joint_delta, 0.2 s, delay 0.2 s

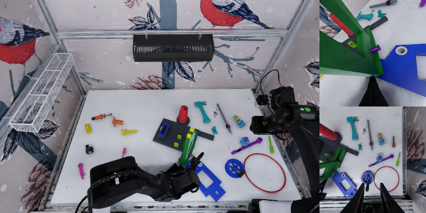R joints -5 74 82 -72 -1 -4, 287 -323 248, 41 0 -91, -1 -100 0, 34. L joints -72 105 43 13 -43 -8, 222 -30 42, 79 -25 -56, -53 -72 -45, 0. Camera -126 71 876, 65 0 -76, -1 -100 0

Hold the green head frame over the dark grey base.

R500500500500500500501 L535528533520520536500
